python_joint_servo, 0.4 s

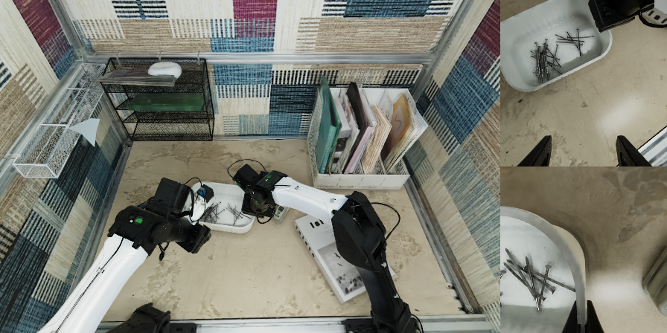R joints 46 126 102 -50 7 56, 359 33 50, 27 11 -96, -18 -97 -17, 5. L joints -23 60 62 -65 6 12, 218 190 203, 37 -29 -89, -61 -80 1, 59. Camera -112 62 886, 62 -2 -78, -2 -100 0
right.servo_j([0.801, 2.200, 1.785, -0.867, 0.127, 0.984])
right.gripper.move(0.005)
left.servo_j([-0.407, 1.039, 1.089, -1.129, 0.109, 0.215])
left.gripper.move(0.059)

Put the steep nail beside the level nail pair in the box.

right.servo_j([0.804, 2.214, 1.782, -0.880, 0.137, 0.986])
right.gripper.move(0.034)
left.gripper.move(0.060)
